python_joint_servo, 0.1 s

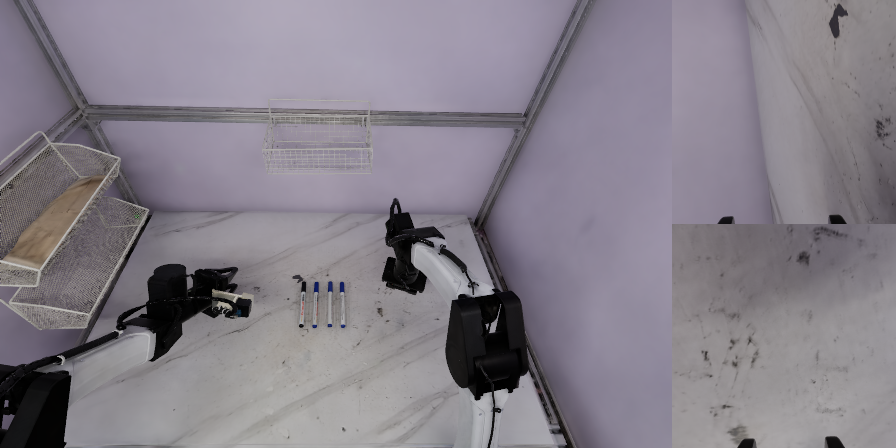R joints 10 117 96 -59 6 29, 430 -245 78, 19 -8 -98, -34 -94 2, 28. L joints -8 88 42 19 19 94, 419 185 129, 77 -45 -45, -43 14 -89, 36. Camera -43 -49 823, 68 -3 -73, -1 -100 2
right.servo_j([0.173, 2.037, 1.682, -1.033, 0.113, 0.510])
right.gripper.move(0.028)
left.servo_j([-0.148, 1.542, 0.729, 0.330, 0.332, 1.644])
left.gripper.move(0.036)

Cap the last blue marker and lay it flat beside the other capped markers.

right.servo_j([0.116, 1.994, 1.685, -1.059, 0.114, 0.501])
right.gripper.move(0.029)
